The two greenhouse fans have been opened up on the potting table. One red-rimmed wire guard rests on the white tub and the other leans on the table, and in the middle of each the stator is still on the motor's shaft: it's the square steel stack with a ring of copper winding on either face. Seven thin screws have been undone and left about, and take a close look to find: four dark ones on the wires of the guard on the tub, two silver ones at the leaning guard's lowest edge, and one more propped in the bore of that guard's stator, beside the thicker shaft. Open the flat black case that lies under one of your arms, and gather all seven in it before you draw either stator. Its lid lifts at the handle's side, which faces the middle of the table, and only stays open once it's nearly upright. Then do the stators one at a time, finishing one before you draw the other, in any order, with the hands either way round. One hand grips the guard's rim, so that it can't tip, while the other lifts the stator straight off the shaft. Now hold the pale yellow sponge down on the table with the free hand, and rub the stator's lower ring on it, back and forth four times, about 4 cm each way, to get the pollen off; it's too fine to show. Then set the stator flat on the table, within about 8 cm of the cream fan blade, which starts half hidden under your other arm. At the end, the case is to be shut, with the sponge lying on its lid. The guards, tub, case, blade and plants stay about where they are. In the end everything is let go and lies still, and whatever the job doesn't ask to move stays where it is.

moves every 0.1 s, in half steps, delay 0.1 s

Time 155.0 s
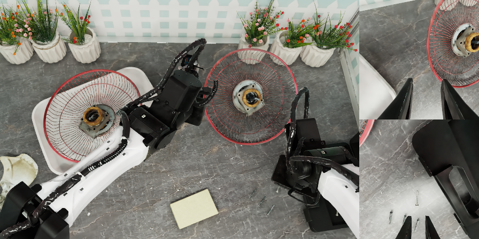C564 R571702303508599515592499461018 L511676350533566568593491464032

L498444511513500491500
L499448506511500492500
L499448506511500492500
L499448506511500492500
L499448506511500492500
L499450506511500492500
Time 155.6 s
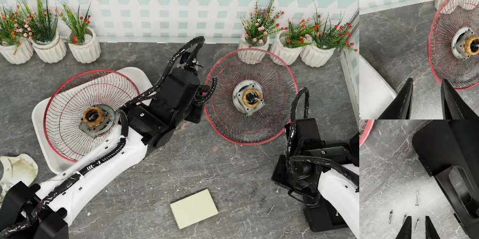C564 R571702303508599515592499461018 L511674351533564569593491464032

L499456504509500494500
L499474504505500497500
L500494502
L500510500
